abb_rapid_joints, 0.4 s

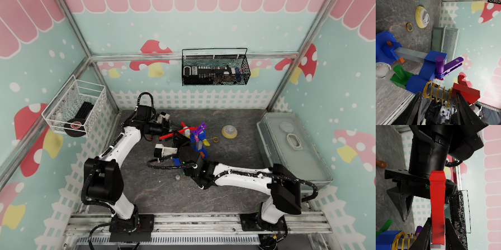R joints 67 97 68 23 46 -77, 303 97 296, 93 36 -5, 10 -11 99, 17. L joints -11 95 78 -35 64 -45, 357 89 248, 12 -93 -34, 12 -32 94, 45. Camera -115 47 883, 63 -1 -78, -1 -100 0
T_ROB_R: MoveAbsJ [66.6,97.3,68.0,23.3,45.8,-77.1], vmax, fine, tool0;
T_ROB_R: g_MoveTo 16.9;
T_ROB_L: MoveAbsJ [-10.6,95.2,77.8,-34.6,64.3,-45.5], vmax, fine, tool0;
T_ROB_L: g_MoveTo 44.8;

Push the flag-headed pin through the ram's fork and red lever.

T_ROB_R: g_MoveTo 3.6;
T_ROB_L: MoveAbsJ [-10.6,95.1,78.2,-35.5,63.9,-44.9], vmax, fine, tool0;
T_ROB_L: g_MoveTo 44.3;
